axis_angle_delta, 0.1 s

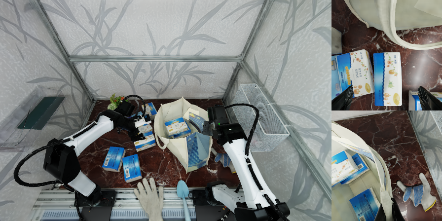R 272 -301 273, 60 -17 -79, -23 -97 3, 8. L 319 82 169, 19 -46 -87, -94 -35 -2, 94. Camera -124 -60 881, 65 -1 -76, -1 -100 0

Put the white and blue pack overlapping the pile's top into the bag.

right position: 0.0 0.0 0.0; gripper: 0.0
left position: -0.3 0.3 -2.0; rotation: 0.63 0.76 -0.15 3.3; gripper: 9.5
